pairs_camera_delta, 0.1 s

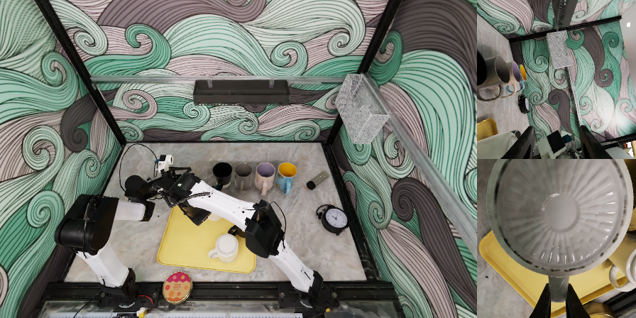R -143 212 821, 6 50 86, 73 57 -38, 15. L -181 52 825, 91 -39 14, -6 -46 -88, 48. Camera 898, 0 -65 -76

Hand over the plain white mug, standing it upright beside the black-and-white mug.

R: position x=-5 y=-36 z=-16 rotation rx=+6.5 ry=-14.7 rz=+1.7 grip=-15 | L: position x=+5 y=+4 z=+2 rotation rx=+0.8 ry=-0.1 rz=+1.3 grip=+1
